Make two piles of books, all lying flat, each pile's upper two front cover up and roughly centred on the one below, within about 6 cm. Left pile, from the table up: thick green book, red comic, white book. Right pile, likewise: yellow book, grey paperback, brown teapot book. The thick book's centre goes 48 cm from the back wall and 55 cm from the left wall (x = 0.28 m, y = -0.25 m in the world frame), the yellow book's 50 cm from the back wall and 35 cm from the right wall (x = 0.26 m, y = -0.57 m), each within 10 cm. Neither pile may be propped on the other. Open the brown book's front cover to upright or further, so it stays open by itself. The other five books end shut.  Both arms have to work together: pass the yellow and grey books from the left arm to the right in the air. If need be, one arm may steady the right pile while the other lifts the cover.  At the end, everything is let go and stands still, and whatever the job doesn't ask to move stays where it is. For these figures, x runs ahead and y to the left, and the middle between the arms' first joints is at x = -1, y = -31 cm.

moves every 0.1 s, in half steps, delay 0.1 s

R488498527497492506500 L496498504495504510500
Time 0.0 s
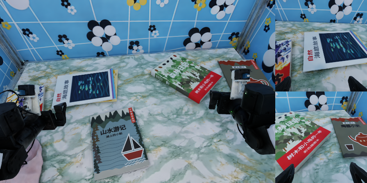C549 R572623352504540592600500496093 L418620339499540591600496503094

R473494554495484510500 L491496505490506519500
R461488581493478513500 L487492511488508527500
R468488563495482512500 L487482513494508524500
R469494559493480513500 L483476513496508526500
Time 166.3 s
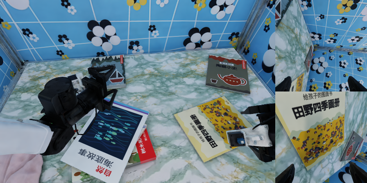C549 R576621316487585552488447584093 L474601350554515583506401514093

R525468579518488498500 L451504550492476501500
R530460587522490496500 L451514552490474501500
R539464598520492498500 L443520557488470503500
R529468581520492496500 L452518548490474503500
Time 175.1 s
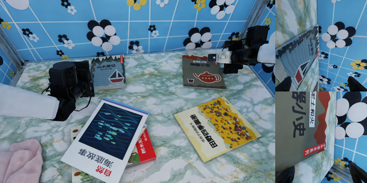C549 R591630412488567574500426567092 L445618375507536593499407536093

R407536504486496503500
R407536506488496501500
R409536506488498501500
R411536506488498499500
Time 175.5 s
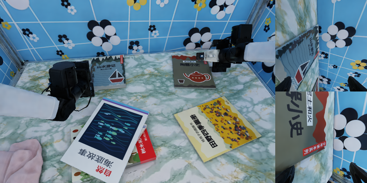C549 R579630415487567573501426568092 L445618375507536593499407536093

R411534506488498499500
R413534506488496499500
R413534504488496499500
R413534504488496499500
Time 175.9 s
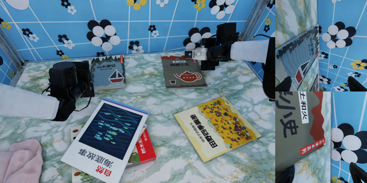C549 R568630418487567573500426568092 L445618375507536593499407536093

R413536504488498499500
R413534504488498499500
R413534504488498499500
R413534502488496499500
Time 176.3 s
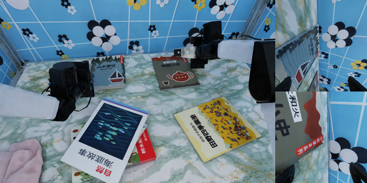C549 R555630422487567573501426568092 L445618375507536593499407536093

R414536500488496497500
R414536500488496497500
R432536496490496497500
R449536489488496497500
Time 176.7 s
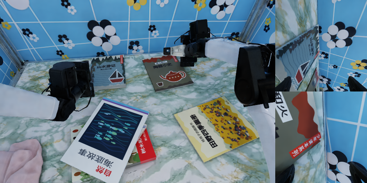C549 R546630425487567573501426568092 L445618375507536593499407536093

R469536485488496497500
R477536486488496497500
R497514486492498495500
R517492487495500493500
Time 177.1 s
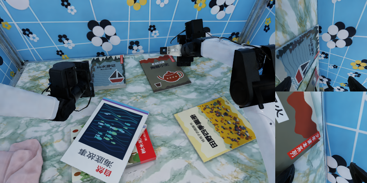C549 R544630425487567573501427568092 L445618375507536593499407536093

R527466486497500494500
R535440487497502494500
R527412486497500494500
R523384492501500494500
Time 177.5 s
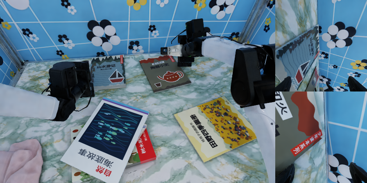C549 R545631424488570570501429571093 L445618375507536593499407536093

R514382501507498495500
R504392504512496495500
R502414502512496495500
R502428502510496495500
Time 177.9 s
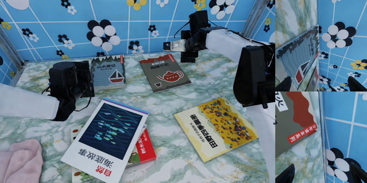C549 R547625423489572568502431573093 L445618375507536593499407536093

R502432504510496495500
R501430506512496495500
R501428508514496497500
R501426510514496497500
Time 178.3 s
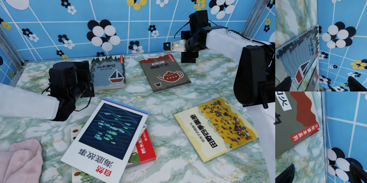C549 R547625422490573567501433574093 L445618375507536593499407536093

R501426510514496497500
R501426510514496497500
R501426510516496497500
R501424512516496497500
R501428512516496497500
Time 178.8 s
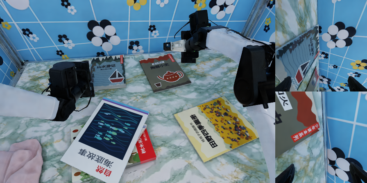C549 R547625422490573567501433574093 L445618375507536593499407536093

R501436510514498497500
R501440510514498497500
R501442510512498497500
R501442510512498497500
R501440510512498499500
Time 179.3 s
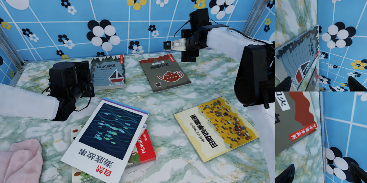C549 R547623422489573568500432573093 L445618375507536593499407536093

R501444510512498499500
R501446508512498497500
R501448508512498497500
R501448508512498499500
R501448508512498499500
R501448508512498499500
R501448508512498499500
R475450492507496507500
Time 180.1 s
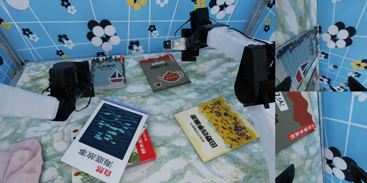C549 R547622422489572568500431573093 L445618375507536593499407536093

R448456475505492514500
R425474461498490522500
R412492456496488528500
R396504453491486531500
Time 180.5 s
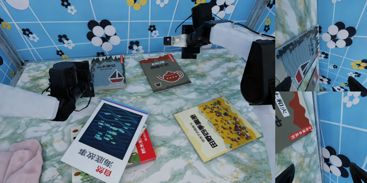C549 R544617419485571569503431572093 L445618375507536593499407536093

R394508450491486533500
R398502451491488533500
R402496451491490535500
R402492453493490536500
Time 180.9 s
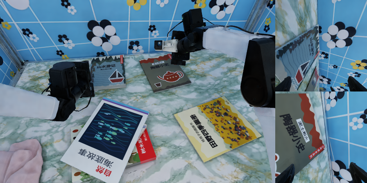C549 R530620411471572563507436577093 L445618375507536593499407536093

R400492451493488536500
R400494451491488535500
R400494451491488535500
R400494451491488535500
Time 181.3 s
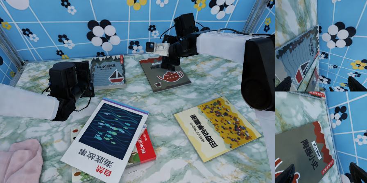C549 R518620404458570558513442580093 L445618375507536593499407536093

R400496447491488535500
R402494447491488533500
R400492447491488535500
R402490449491488535500
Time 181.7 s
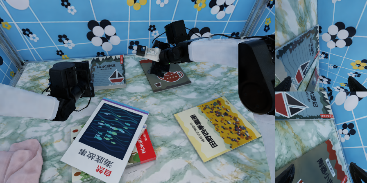C549 R503622395444566551517449584093 L445618375507536593499407536093

R402490449491488535500
R402492447491488535500
R404494447491488533500
R410494450491490531500
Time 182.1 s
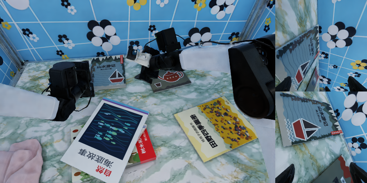C549 R492623388434560546520456587093 L445618375507536593499407536093

R429490464494492526500
R442504475494494520500
R453516482495496514500
R459530484495496510500
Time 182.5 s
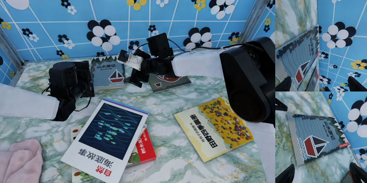C549 R482621384427553542522460589093 L445618375507536593499407536093

R459544482493496507500
R464554481493496505500
R468562481492496503500
R474566482490496501500
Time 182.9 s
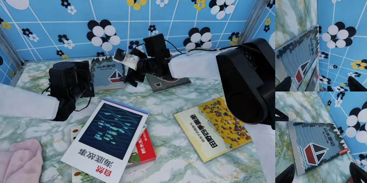C549 R478619383424549543524459588093 L445618375507536593499407536093

R476566482490496501500
R476566482490496499500
R476564482490496499500
R477560484492496499500
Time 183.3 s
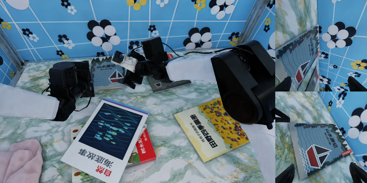C549 R476622382423548542524460589093 L445618375507536593499407536093

R481554486492496499500
R485550489492498499500
R487548489492498499500
R487548489492496499500
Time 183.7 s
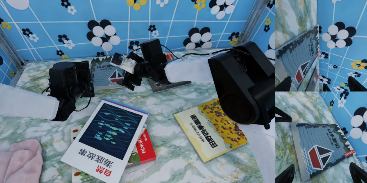C549 R475623382423548542524461589093 L445618375507536593499407536093

R487548487492496497500
R487548487492496497500
R487548487492496497500
R487548487492496497500
R487548487492496497500
R489542489494498497500
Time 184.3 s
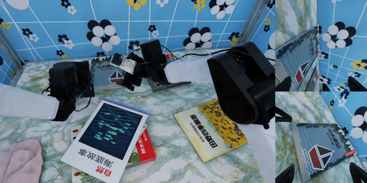C549 R475625382423549541523462589093 L445618375507536593499407536093

R491524493
R494502499
R498494502
R500494504
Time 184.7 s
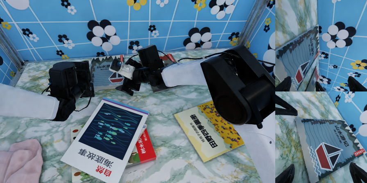C549 R474630380423551539522464591093 L445618375507536593499407536093

R500494504
R500496502
R500496502
R500496502
R500496502
R500496502
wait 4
R502506502
R502516500
R502526500
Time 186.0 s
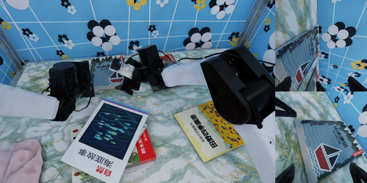C549 R473629380423550539522463590093 L445618375507536593499407536093

R502538498
R504548496
R504550496
R509550493494500495500
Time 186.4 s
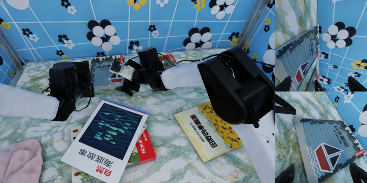C549 R473632381423549540522463590093 L445618375507536593499407536093

R511552489491500493500
R511542489493500493500
R511542489491500493500
R512542503493502493500
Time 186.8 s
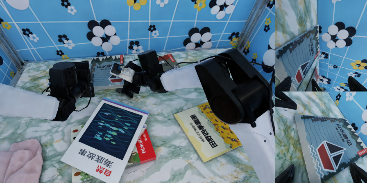C549 R473634381423549540522463590093 L445618375507536593499407536093

R511542515493502493500
R509542529493502491500
R513542535491502491500
R515544533489502489500
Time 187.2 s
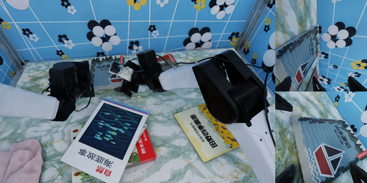C549 R471634383422548540523462590093 L445618375507536593499407536093

R521544534489502489500
R523544538491504489500
R527544541491504489500
R533542537493508487500
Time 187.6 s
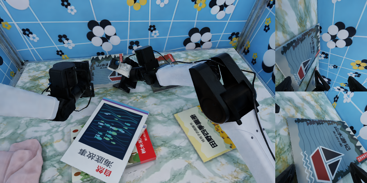C549 R469634389421548538522463591093 L445618375507536593499407536093

R537540533495510486500
R543538532497512486500
R545536538499514486500
R548534542501516486500
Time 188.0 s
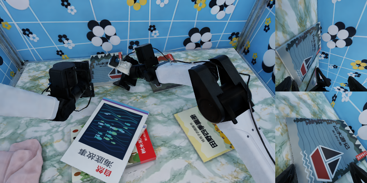C549 R469634392421548539522463590093 L445618375507536593499407536093

R550532545503516486500
R546524542505516488500
R544516544507516491500
R542506544509516493500
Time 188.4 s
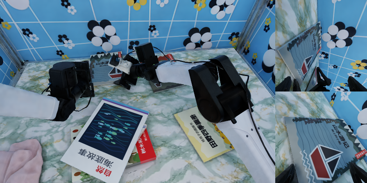C549 R470634392422549539522463590093 L445618375507536593499407536093

R542496546509516493500
R542486548511516493500
R540476550510516495500
R540466552512516495500
R538458552514514497500
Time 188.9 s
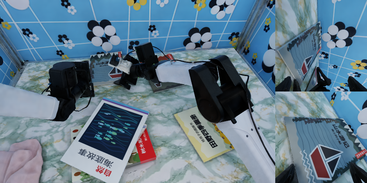C549 R470634392422549539522464591093 L445618375507536593499407536093

R535448553516514497500
R535440553518514500500
R535428555518514500500
R535418555518514502500
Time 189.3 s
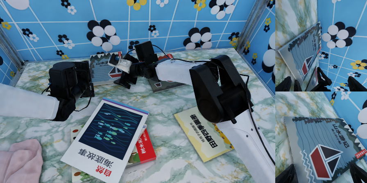C549 R470633392422550538522464591093 L445618375507536593499407536093

R533408555518514502500
R533400555520514502500
R533392555522514502500
R533384555524514504500
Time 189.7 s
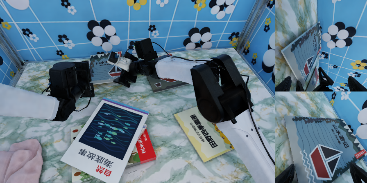C549 R470631393423552537521466592093 L444618375507536593499407536093

R533390553524514504500
R533394553524514504500
R535396553526514504500
R535396553526514504500
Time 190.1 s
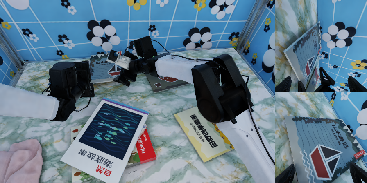C549 R470630393423553537521467592093 L444618375507536593499407536093

R535398553526514504500
R533398553526514504500
R535398553526514504500
R535398553526514504500
R535398553526514504500
R533398553526514504500
R533398553526514504500
R534402551526512506500
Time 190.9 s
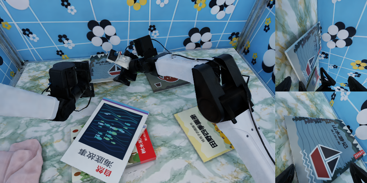C549 R470629393423553537521467592093 L444618375507536593499407536093

R534410551524512504500
R532418551524512504500
R534422551524514504500
R534426551524514504500
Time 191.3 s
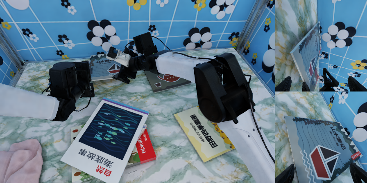C549 R470627393423552537521466592093 L444618375507536593499407536093

R534428551522514504500
R534428549522514504500
R534428551522514504500
R534428549522514504500
R534428549522514504500
R534428549522514504500
R534428549522514504500
R534426551522514504500
R534432549522514504500
R534440547520514502500
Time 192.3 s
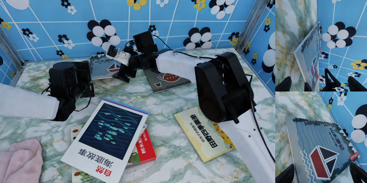C549 R469625393422551537521465591093 L444618375507536593499407536093

R534448547520514502500
R534452547518514502500
R534454547518514502500
R534454547518514502500
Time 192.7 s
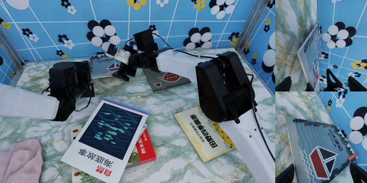C549 R469623394422550538521465591093 L444618375507536593499407536093

R534454547518514502500 L495520516504500500500
R534454545518514502500 L491540531510500501500
R534454547518514502500 L492544549510500501500
R534454547518514502500 L497528558510502501500
R534454547518514502500 L505492559514504499500
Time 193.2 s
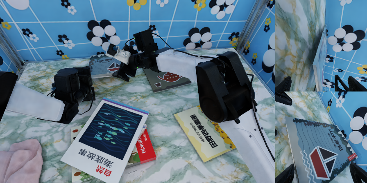C549 R469623394422550538521465591093 L443628378505538592499407538093

R534454547518514502500 L508470545516504497500
R534454545518514502500 L507482535510504499500
R534454547518514502500 L505494531506504501500
R534454547518514502500 L505498531
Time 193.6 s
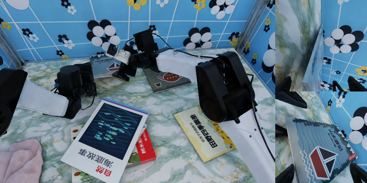C549 R469623394422550538521465591093 L443627385506533594498406533093

R534454545518514502500 L505498529
R534454545518514502500 L506500527
R534454547518514502500 L504502524
R534454547518514502500 L504504524
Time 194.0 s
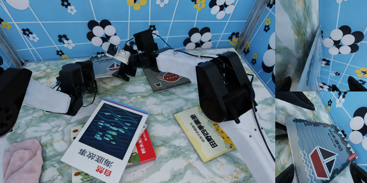C549 R469623394422550538521465591093 L443627389506531595498405531093

R534454545518514502500 L502506520
R534454545518514502500 L503506514
R534454545518514502500 L503504508
R534454545518514502500 L503504506
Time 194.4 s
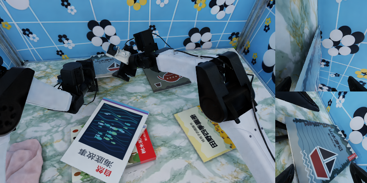C549 R469623394422550538521465591093 L443627391506530595498405530093

R534454547518514502500 L503504506
R534454547518514502500 L503504506
R534454547518514502500 L503504506
R534454545518514502500 L503502506
R534454545518514502500 L503504506
R534454545518514502500 L504502504
R534456545518514502500 L502504504
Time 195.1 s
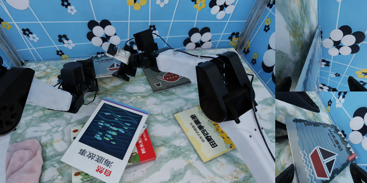C549 R469623394422550538521465591093 L443628391507531595499405531093

R534456545518514502500 L502502504
R534456545518514502500 L502502504
R534456545518514502500 L502502504
R534456545518514502500 L502502504
R534456545518514502500 L502502504
R534456545518514502500 L502502504
R534456545518514502500
R534456545518514502500
R534456545518514502500
R534456545518514502500
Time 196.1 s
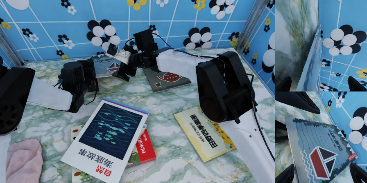C549 R469623394422550538521465591093 L444628391507531595499405531093

R534456545518514502500
R534456545518514502500
R534456545518514502500 L500498500500500500460
R534456547518514502500 L500498500500500500460
R534456545518514502500 L500498500500500500460
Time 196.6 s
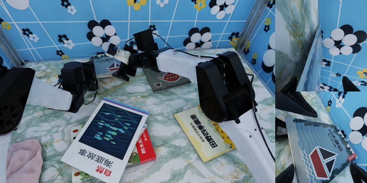C549 R469623394422550538521465591093 L444628391507531595499405531064

R534456545518514502500 L500498500500500500460
R534456545518514502500 L500498500500500500460
R534462545516514499500 L502490502504500498475
R534474543514514499500 L502484504506500499493
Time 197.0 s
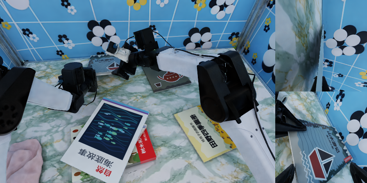C549 R469619395421547540522462590093 L443628392507531595499405532006

R533490537510514497500 L502498498500500500495
R533490537510514497500 L502498498500500500495
R533490537508514497500 L502498498500500500495
R533490537510514497500
R533490537510514497500 L502498498
R533490537510514497500
R533490537508514497500 L502498498
R533490537510514497500
R533490535508512497500
R560490525508512497500
R589486514510512497500
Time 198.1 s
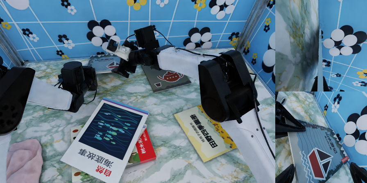C549 R469618395421547540522461590093 L443628392507531595499405531006

R614486504508512497500
R590486502506510497500
R564488480510500499500
R537502445508488499500
